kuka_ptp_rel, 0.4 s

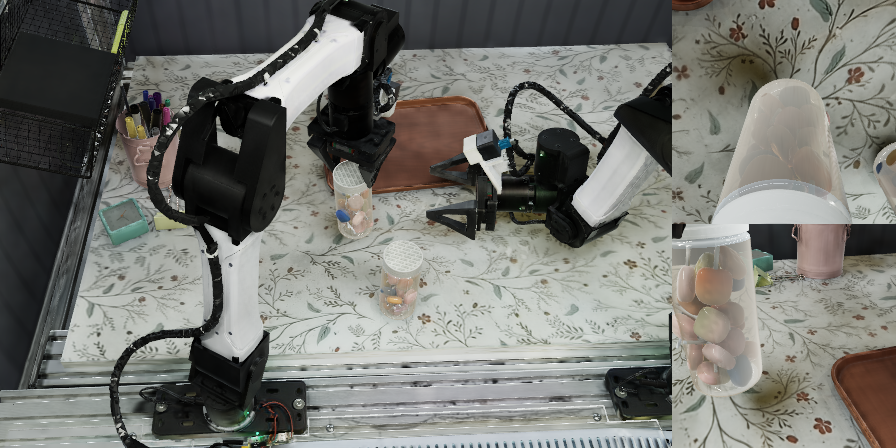R joints 27 116 35 70 -53 -8, 304 0 88, 18 98 -10, 98 -18 0, 87. L joints -31 101 94 -81 3 2, 279 131 162, 2 -4 -100, -54 -84 2, 55. Camera -399 182 861, 64 -3 -77, -4 -100 0

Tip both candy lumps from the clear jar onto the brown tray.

R: PTP_REL {A1 4.82, A2 6.90, A3 5.39, A4 6.36, A5 4.49, A6 4.07}
R: GRIP(86.0)
L: PTP_REL {A1 3.98, A2 6.56, A3 7.02, A4 1.47, A5 8.21, A6 2.22}
L: GRIP(13.8)
